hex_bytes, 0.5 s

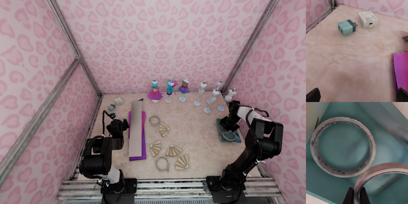R 487 826 425, 5 100 0, 52 -3 -85, 6. L -277 804 485, -28 47 84, 93 -8 35, 93. Camera 878, -2 77 64, 100 2 0

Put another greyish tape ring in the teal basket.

7F580389A805805800FFF800800800800800800000
